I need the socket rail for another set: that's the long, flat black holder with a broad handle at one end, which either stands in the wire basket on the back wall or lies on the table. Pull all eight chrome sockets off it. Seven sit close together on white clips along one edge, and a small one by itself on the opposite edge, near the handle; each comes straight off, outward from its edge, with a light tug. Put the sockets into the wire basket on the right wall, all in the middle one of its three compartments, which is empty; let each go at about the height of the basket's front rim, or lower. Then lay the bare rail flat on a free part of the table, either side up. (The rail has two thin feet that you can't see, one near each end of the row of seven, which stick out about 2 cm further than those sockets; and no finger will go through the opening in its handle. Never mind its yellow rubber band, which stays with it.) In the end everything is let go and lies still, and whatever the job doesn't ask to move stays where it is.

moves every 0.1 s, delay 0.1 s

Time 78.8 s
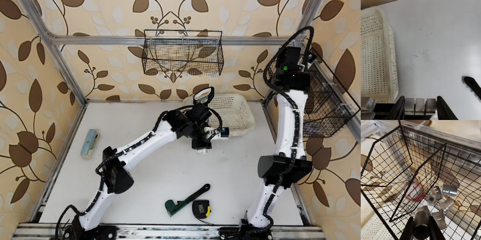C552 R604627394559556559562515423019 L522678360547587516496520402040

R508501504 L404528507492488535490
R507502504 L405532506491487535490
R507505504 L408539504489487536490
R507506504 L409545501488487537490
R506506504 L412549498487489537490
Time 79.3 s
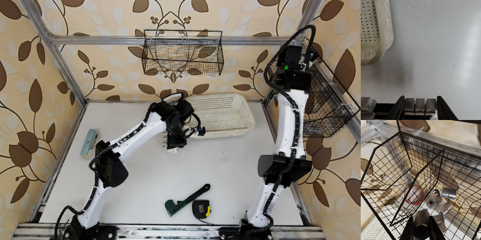C552 R605627394560555559562516423019 L492689367513598513507512401040

R503504502 L414557496485489538490
L424558492485491535490
L434559489485493532490
L450552485487496526490
L465543486490498520490
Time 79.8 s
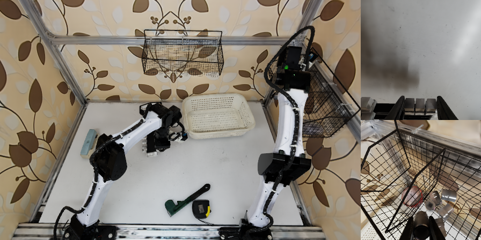C552 R606628395560556558562514422019 L471706369484599501515504401040

L475536488493499515490
L479534489495499513490
L479534488495499513490
L478533487494498513490
L479528487494498513490
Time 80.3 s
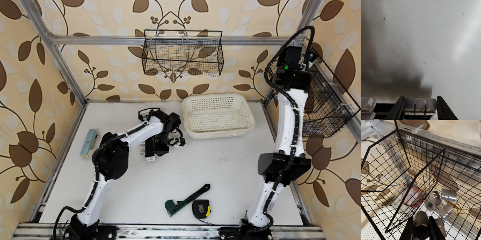C552 R606628395560556558562514422019 L470715369483599502515504401040

L478524487494498513490
L477520485493498513490
L476517484493498514490
L476515483492498514490
L476515483492498514490
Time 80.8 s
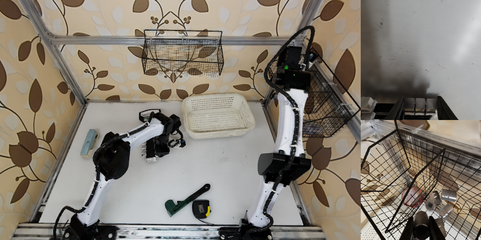C552 R606628395560556558562514422019 L471717370483599503515505401040

L476515483492498514490
L476515483492498514490
L478514483493498512490
L483509484493498510490
L488504487494499506490
L494499492497499503490
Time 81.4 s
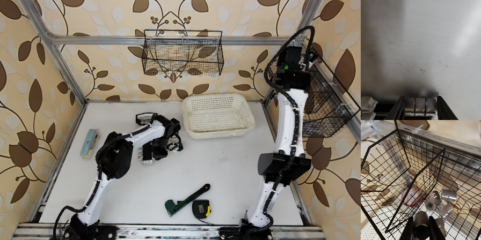C552 R606628395560556558562514422019 L465722368473596498515503401040

L498497494
L499497495
L500497497
L501498498
L502498499
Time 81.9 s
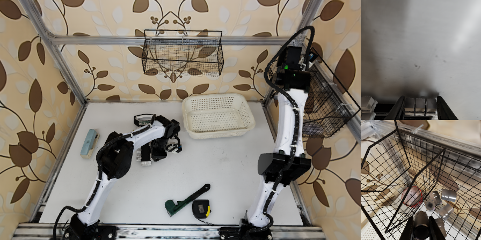C552 R606628395560556557562514422019 L464722366471596497516501401040

L502498499
L501498499
L501498499
L501498499
L502498499
L501498499
L501498499
hold
R493493495502498500528 L501498499499500499527
R485487489503496500528 L502498500500500499527
R473476478505492500523 L502497500500500499524
R461466471507488501500 L502497501
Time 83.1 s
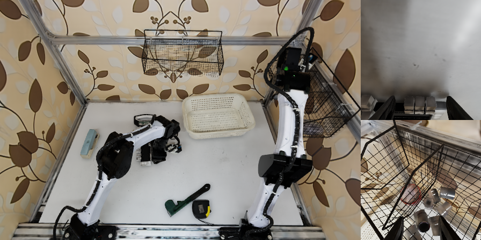C552 R604627392559556558562514423045 L464722366470595496516501401065

R454472465506488501500 L504488501
R452485463505490501500 L506479502
R462501471501494501500 L505465499503501494500
R473507480500497501500 L503457495505501490500
R488505493 L498453488506502486500
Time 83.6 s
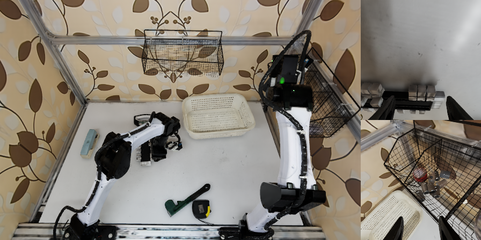C552 R587619377552551568571518432045 L465713366474597499517503401065

R495506499 L497455488507503483500
R498503502 L499470493506503485500
R498502502 L501484500505502488500
R498502501 L505499506503502492500
R498503501 L506508506501502496500
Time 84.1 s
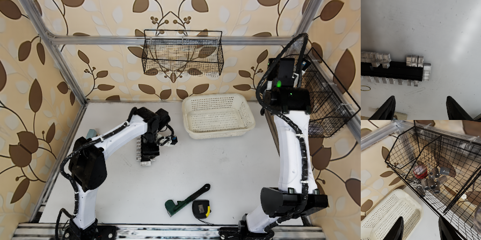C552 R586620376552551568570519432045 L462697360490599506517508402065

R499503501 L506509507500502497500
R499502501 L504507506
L504507506
L503507507
L503507506
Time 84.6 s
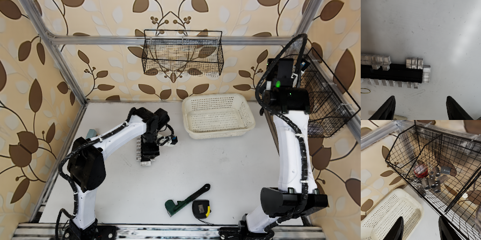C552 R586620376552552568570519431045 L463697361492600506516507402065

L502507504
L501507502
L501507500
L500506499
L499505499
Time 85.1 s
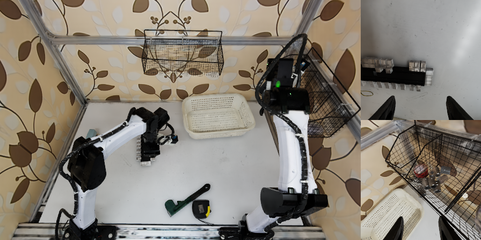C552 R586620376552552568570519431045 L464698362493600507515508401065

L499502499
hold
hold
hold
R500502500
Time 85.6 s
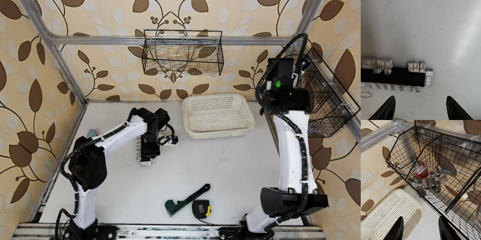C552 R586620376552552568570519432045 L464699362493600506515507401065

hold
hold
hold
hold
hold
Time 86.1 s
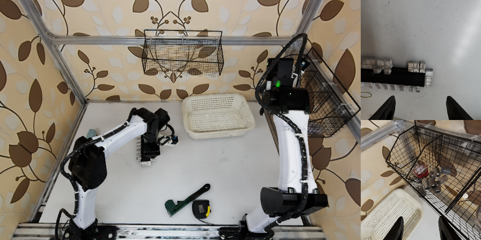C552 R586620376552552568570519432045 L464699362493600506515507401065

hold
hold
hold
hold
hold
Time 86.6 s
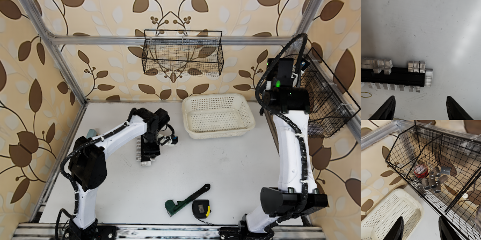C552 R586620376552552568570519432045 L464699362493600506515507401065

done
